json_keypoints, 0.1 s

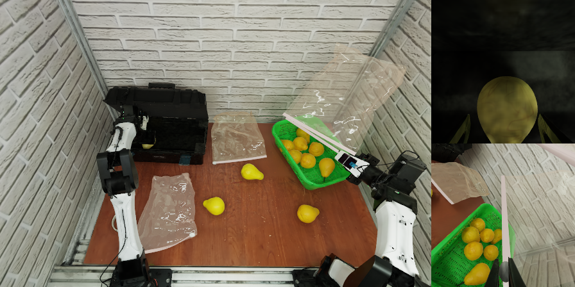R 329 -361 282, 88 39 -28, 45 -50 73, 10. L 578 395 54, 44 -2 -90, -5 -100 0, 74. Camera -120 64 895, 63 0 -78, 0 -100 1
{"right": {"points": [223.8, -407.5, 314.9, 322.5, -353.3, 270.8, 336.0, -368.4, 292.7]}, "left": {"points": [524.9, 398.2, 161.9, 575.7, 348.3, 54.5, 580.3, 442.1, 54.1]}}

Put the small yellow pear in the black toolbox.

{"right": {"points": [223.8, -407.5, 314.9, 324.7, -355.8, 274.4, 333.8, -365.9, 289.1]}, "left": {"points": [500.7, 399.0, 192.6, 561.0, 348.5, 90.5, 566.4, 442.4, 90.6]}}
